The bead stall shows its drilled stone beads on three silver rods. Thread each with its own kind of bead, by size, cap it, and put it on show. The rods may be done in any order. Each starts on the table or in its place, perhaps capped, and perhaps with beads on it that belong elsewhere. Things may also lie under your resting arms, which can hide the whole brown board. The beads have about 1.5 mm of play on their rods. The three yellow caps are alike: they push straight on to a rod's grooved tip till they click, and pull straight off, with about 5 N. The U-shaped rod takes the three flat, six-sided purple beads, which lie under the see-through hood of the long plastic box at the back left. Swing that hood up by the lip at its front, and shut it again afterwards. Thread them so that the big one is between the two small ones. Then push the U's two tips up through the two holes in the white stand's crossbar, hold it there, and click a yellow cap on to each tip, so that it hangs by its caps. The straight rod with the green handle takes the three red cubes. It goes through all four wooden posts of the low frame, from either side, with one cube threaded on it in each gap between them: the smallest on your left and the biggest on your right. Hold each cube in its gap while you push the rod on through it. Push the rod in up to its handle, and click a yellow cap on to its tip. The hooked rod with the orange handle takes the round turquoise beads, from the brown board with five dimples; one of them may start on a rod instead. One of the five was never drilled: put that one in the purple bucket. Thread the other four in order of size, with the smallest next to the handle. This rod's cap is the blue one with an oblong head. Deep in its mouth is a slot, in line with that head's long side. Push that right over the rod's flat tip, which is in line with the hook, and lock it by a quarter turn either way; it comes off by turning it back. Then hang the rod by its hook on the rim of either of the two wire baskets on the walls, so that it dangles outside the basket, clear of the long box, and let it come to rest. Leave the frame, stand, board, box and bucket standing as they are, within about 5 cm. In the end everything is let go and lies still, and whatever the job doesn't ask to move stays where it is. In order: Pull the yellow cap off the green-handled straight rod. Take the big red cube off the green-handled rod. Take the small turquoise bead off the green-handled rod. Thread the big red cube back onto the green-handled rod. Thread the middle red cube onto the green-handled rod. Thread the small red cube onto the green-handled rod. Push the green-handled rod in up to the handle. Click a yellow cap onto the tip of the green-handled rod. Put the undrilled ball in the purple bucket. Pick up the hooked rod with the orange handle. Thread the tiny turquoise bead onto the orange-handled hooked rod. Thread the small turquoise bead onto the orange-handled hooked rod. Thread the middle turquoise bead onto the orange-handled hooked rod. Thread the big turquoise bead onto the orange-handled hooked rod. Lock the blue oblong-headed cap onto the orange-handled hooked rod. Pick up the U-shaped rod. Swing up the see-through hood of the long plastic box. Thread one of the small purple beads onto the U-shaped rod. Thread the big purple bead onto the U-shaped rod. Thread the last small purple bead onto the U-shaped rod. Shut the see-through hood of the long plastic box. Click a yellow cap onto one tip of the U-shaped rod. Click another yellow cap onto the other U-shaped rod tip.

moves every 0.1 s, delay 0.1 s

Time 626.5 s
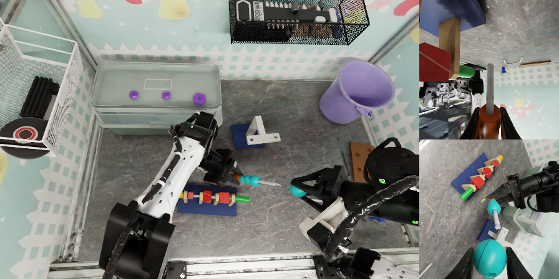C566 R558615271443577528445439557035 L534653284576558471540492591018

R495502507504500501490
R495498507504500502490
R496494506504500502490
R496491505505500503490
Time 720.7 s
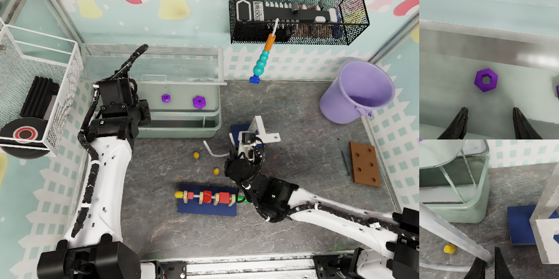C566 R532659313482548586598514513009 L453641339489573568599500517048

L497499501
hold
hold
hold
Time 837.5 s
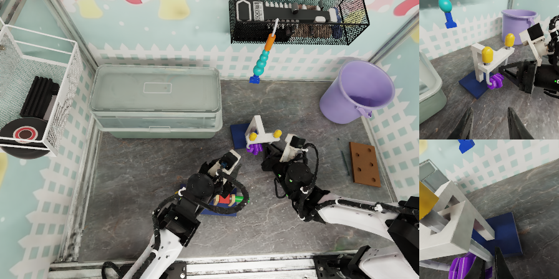C566 R562664320473527593590543513009 L529645297566528570573499432036

L493479497512500490500
L496478498511500491500
L498478499509500493500
L499477501508499494500
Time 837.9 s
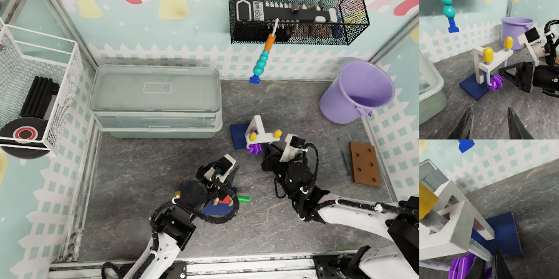C566 R562664320473527593590542513009 L528645296567522571573498432036

L498480501507499495500
L498482501506499496500
L498484501506499496500
L498487501505499497500
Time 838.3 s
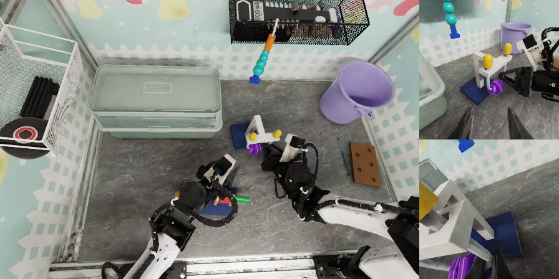C566 R562664320474527592590542513009 L528642296567518572573499432036

L498492501503499498500
L498497501
hold
L499502501
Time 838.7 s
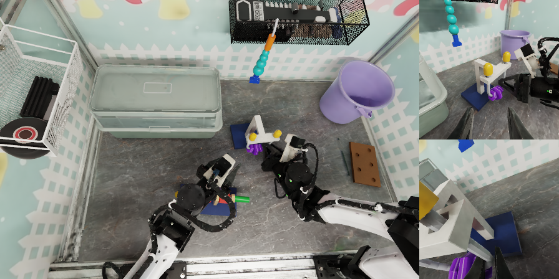C566 R562664320474527592590542513009 L528639296568513572573500432036

L499503500
L500502500
R501498501
R501498501
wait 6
R500501500
R499502500
R499504500
R500506500
R500506500
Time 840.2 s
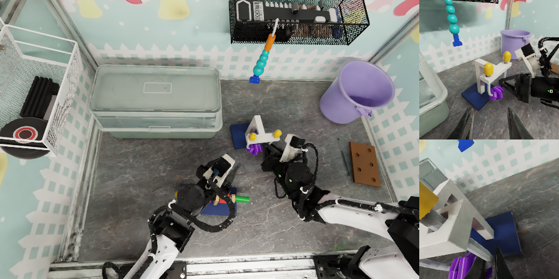C566 R562665320474528592590542513009 L528639296568513573573500432036

R500506500
R500506500
R500506500
R500506500500500500516
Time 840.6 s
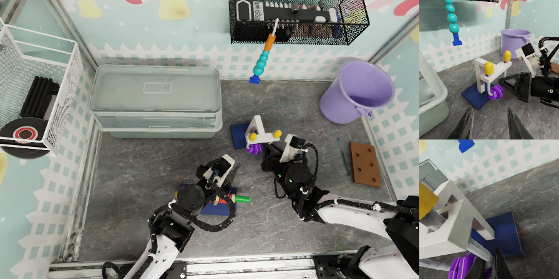C566 R562665320473527593589543513009 L528639296567514573573499432036

R500506500500500500516
R500503500500500500513
R498502500
R498503500
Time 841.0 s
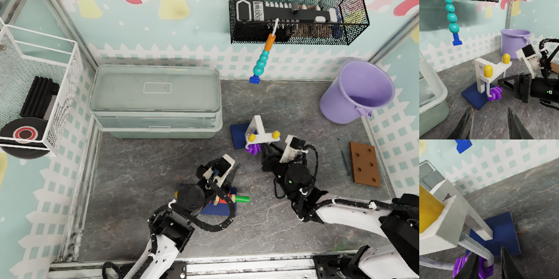C566 R563665320474526593589543513023 L528639296567514573573499432036

R498503499
R500499487
R503495474
R507489465
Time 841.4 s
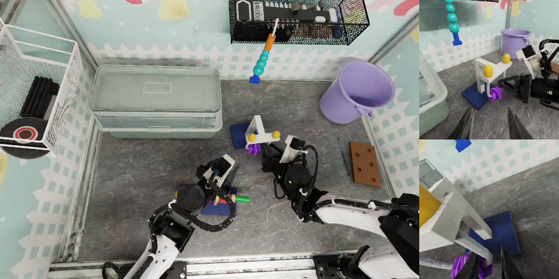C566 R564667319475527593590542512023 L528639296567514573573499432036

R507480466
R507478474
R508485479
R508492482
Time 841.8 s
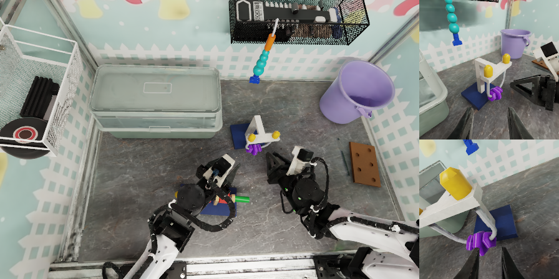C566 R565661309472525593589544515023 L528639296567514573573499432036

R507495484
R506494486
R506495488
R505495489
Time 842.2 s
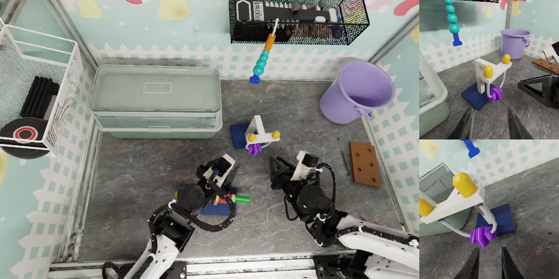C566 R566659304473525593589543514023 L528639296567514573573499432036

R505496490
R505496490
R505496491
R504498493
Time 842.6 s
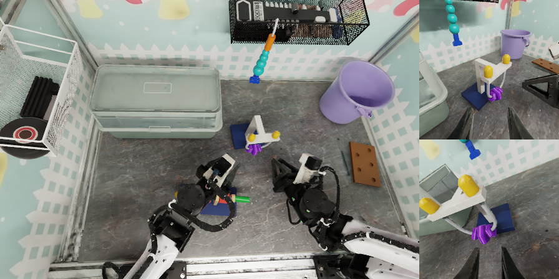C566 R567658302473525593589543514023 L528639296567514573573499432036

R503499495
R502500496
R502500497
R502499497
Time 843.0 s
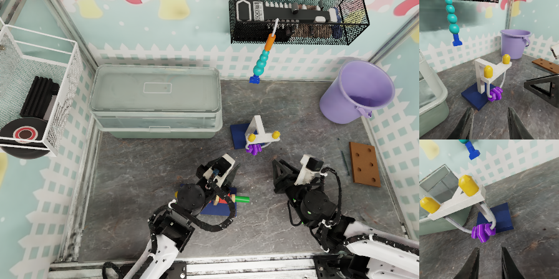C566 R568657301474526593589543513023 L528639296567514573573499432036

R502499497
R501499497
R500499498
hold
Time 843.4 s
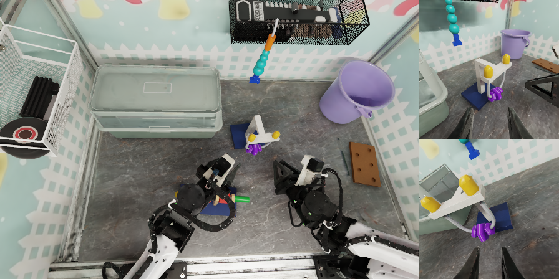C566 R568657300474526593589543513023 L528639296567514573573499432036

hold
hold
hold
hold
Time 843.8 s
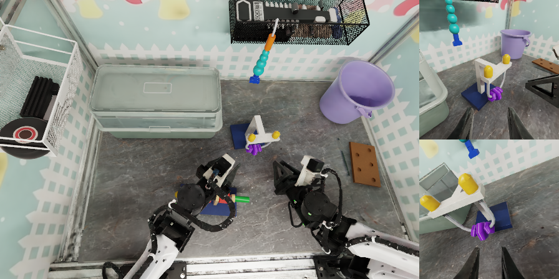C566 R568658300474527593590542513023 L528639296567514573573499432036

hold
hold
hold
hold
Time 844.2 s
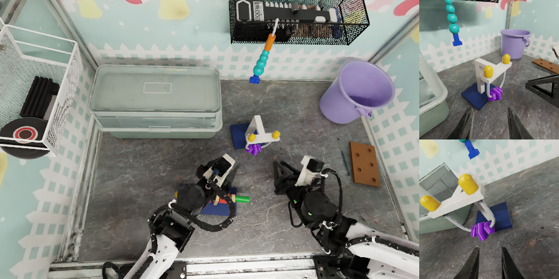C566 R568657300474527593590542513023 L528639296567514573573499432036

hold
hold
hold
hold
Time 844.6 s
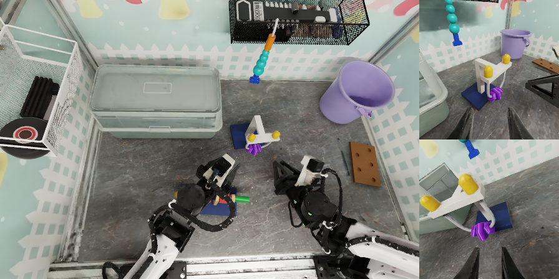C566 R568657300474527593590542513023 L528639296567514573573499432036

hold
hold
hold
hold
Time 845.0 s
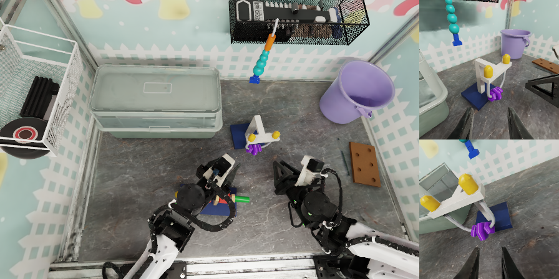C566 R568657300474527593590542513023 L528639296567514573573499432036

done
